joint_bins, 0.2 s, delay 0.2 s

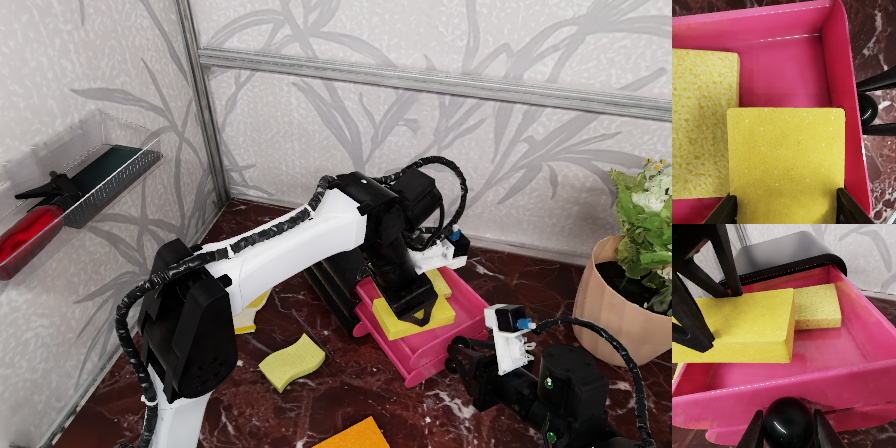R joints 32 83 28 36 -15 7, 321 -59 149, 65 69 -31, 67 -72 -20, 30. L joints -33 112 108 -68 13 17, 347 29 196, 13 -36 -92, -81 -58 11, 55. Camera -110 29 760, 72 20 -66, 27 -96 0

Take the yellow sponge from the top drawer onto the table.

128 128 128 128 128 128 0 131 108 105 132 124 127 135
